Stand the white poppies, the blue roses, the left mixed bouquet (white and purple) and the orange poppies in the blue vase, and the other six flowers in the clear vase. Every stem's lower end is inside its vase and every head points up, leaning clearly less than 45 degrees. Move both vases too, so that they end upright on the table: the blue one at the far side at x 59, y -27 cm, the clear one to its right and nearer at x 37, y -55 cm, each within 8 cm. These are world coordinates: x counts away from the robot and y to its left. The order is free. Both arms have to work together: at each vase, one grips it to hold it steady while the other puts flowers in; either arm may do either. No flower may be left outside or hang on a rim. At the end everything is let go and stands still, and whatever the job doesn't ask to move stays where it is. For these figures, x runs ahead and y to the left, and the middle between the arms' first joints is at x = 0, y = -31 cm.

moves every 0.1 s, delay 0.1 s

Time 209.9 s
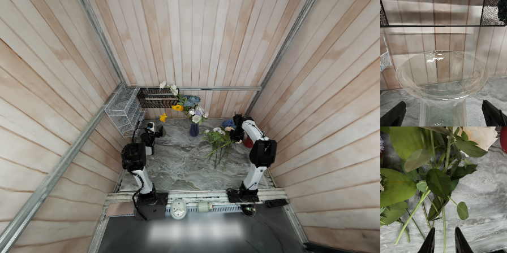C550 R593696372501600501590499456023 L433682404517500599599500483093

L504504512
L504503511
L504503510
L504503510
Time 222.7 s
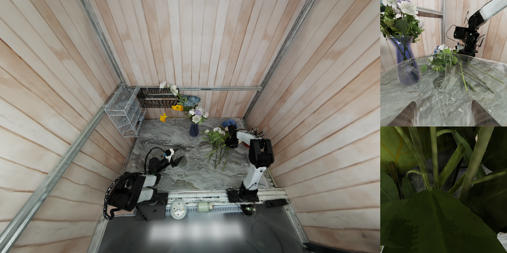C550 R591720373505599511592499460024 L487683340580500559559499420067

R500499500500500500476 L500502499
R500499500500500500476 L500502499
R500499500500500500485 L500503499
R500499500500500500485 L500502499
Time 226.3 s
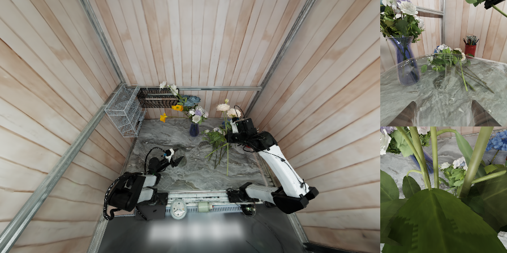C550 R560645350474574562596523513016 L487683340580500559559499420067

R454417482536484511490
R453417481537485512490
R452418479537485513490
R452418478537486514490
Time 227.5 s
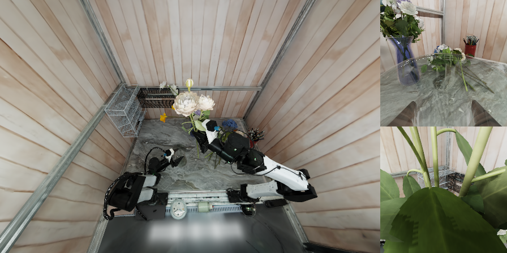C550 R503601327425502567566496575016 L487683340580500559559499420067

R442499535509495513490
R446503538507496512490
R464493522506496512490
R483477507506495513490
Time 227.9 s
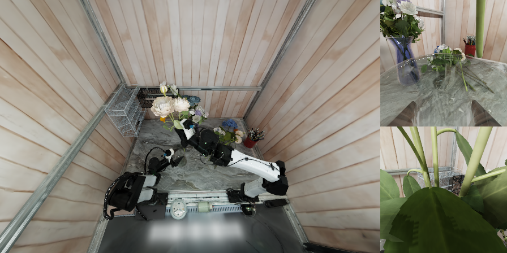C550 R483612340424501565565492576016 L487683340580500559559499420067

R499461495507496515490 L500502500
R505454493507497516490
R506459494506497513490
R506463494505497512490 L500502500
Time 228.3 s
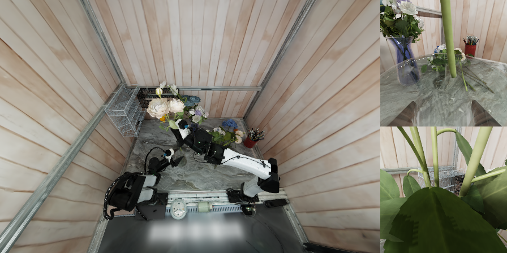C550 R479613342423498564564493577016 L487683340580500559559499420067

R506468495505498510490
R506477497503499508490
R505485498502500505490
R503492499
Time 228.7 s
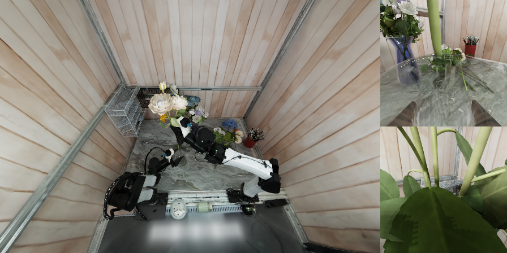C550 R480606341422490562563495578016 L487683340580500559559499420067

R501498500
R500502501
R499504501
R499504501 L500502500
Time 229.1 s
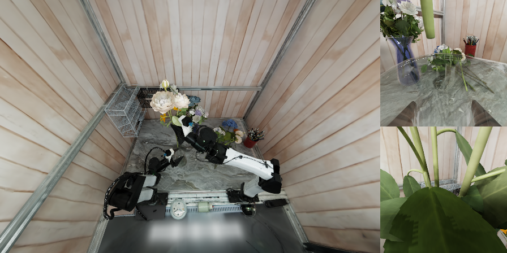C550 R481604340422487562563496578016 L487683340580500559559499420067

R499504501
R499504501 L500502500
R499504501
R499503501 L500502500
R499503501 L500502500
R499503501 L500502500
R499504500 L500502499
R499503500
R499503500
R499502500 L500502499
hold
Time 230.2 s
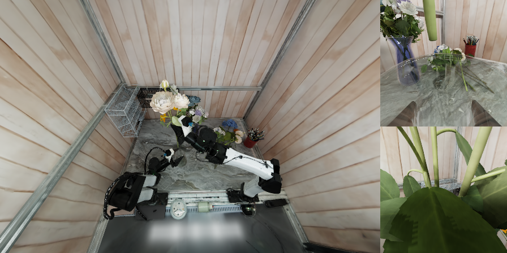C550 R481604340422488562563496578016 L487683340580500559559499420067

hold
R496516500499499498490
R493531501499499496490
R492538502499499495490
R491546502498500494490
R491543501499500496490
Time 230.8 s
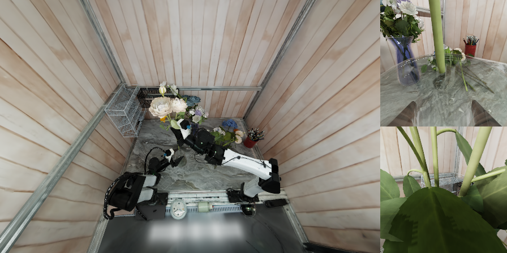C550 R479612341422493562562494578016 L487683340580500559559499420067

R491538501500500497490
R491542502500499496490
R491545502500499495490
R491545502499499495490
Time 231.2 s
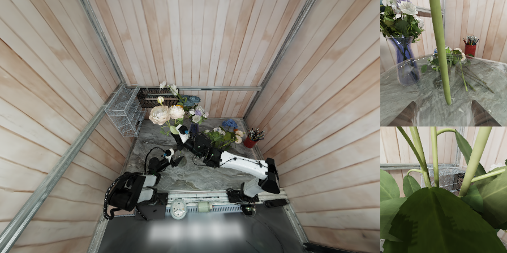C550 R478623341422497562562493578016 L487683340580500559559499420067

R491549501499499494490
R492551501499499494490
R493546501500499495490
R494548501500499494490
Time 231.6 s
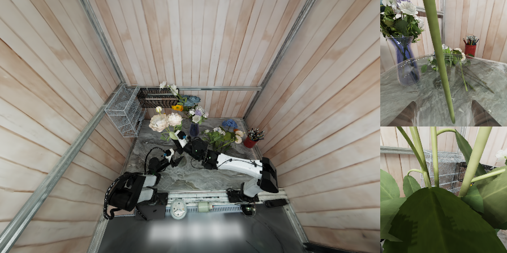C550 R477636341422504562561490578016 L487683340580500559559499420067

R494546500500499494490
R495544499500499495490
R495533499500499497490
R496529500500499497490
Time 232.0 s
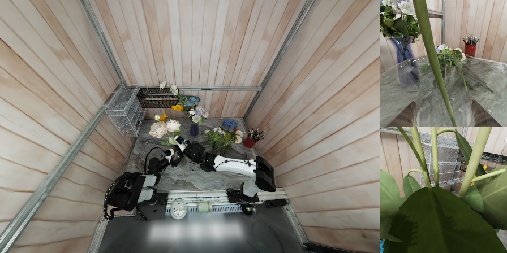C550 R476648342422510562561487578016 L487683340580500559559499420067

R497525500
R497526499501499498490
R497527499500499497490
R497525499500499497490
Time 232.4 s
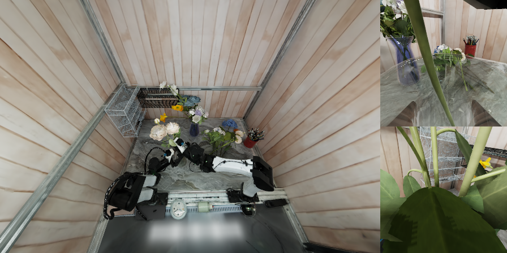C550 R476653342422511562560486579016 L487683340580500559559499420067

R498522499
R498522499500499498490
R497523499
R497523499500499497490
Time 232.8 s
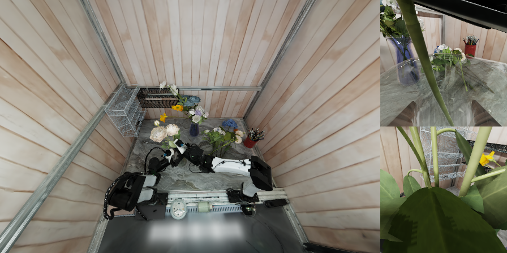C550 R476656342422512562560485579016 L487683340580500559559499420067

R498521499500499497490
R499517499
R499515499
R498514498
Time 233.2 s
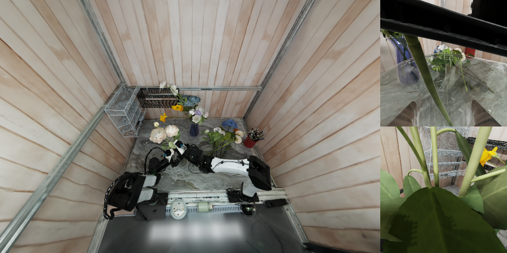C550 R476658342422514562560484579016 L487683340580500559559499420067

R498514498
R498514499
R499513499
R499508499
R500502499
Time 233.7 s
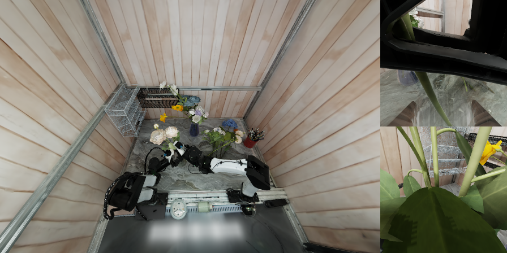C550 R476662342422515561559483579016 L487683340580500559559499420067

hold
hold
hold
hold
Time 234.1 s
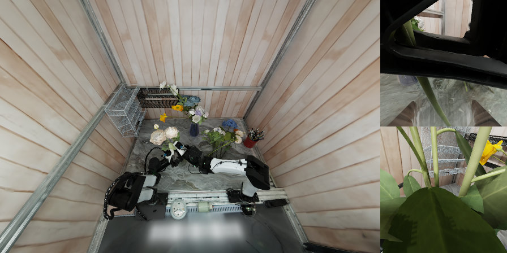C550 R476662341422514561559483579015 L487683340581500559559499420067

R500500500500500500517
R500500500500500500517
R500500500500500500515
hold
hold
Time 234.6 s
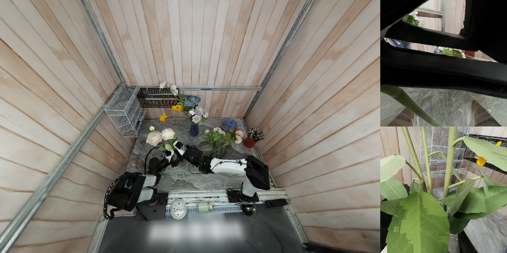C550 R476662342422514561559483579031 L487683340580500559559499420067

hold
hold
hold
R523500485
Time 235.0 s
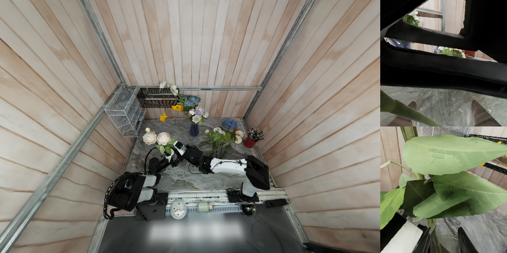C550 R476662342422514561559483579031 L487683340580500559559499420067

R546498471
R568492465497503501500
R575487466495506502500
R576488487488516504500
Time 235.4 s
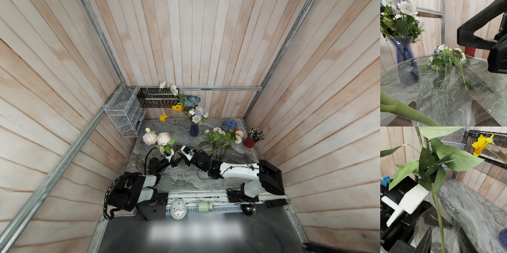C550 R490663333422516560558484580031 L487683340580500559559500420067

R577498505480524503500
R572510522473531502500
R570521530468533500500
R567525535467535500500
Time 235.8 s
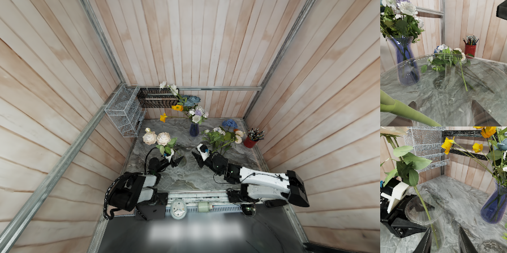C550 R512658333433521571573500569031 L487683340580500559559500420067

R565518534467535502500
R563513531468535504500
R563513529468535504500
R561519527468534504500
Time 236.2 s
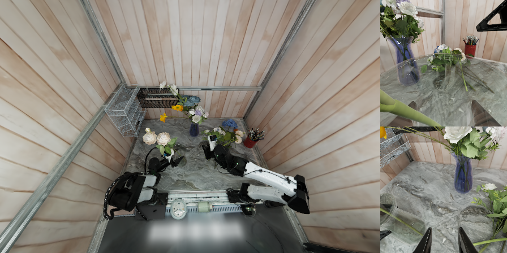C550 R530662346459544580591518537031 L487683340580500559559500420067

R558526524467533503500
R555529521467532503500
R553527519467531504500
R551527518468531505500
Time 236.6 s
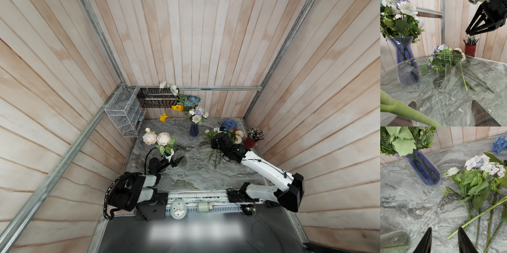C550 R548669359485566573596526496031 L487683340580500559559500420067

R550528516468531506500
R548529514468531506500
R546530513468531505500
R545529512468531505500
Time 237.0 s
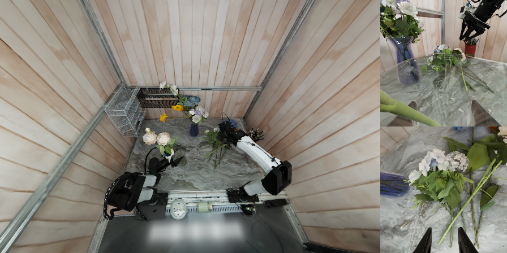C550 R564678370502585552587524457031 L487683340580500559559500420067

R545529511468531505500
R545528510468531505500
R545527508467532504500
R530517496475522503500
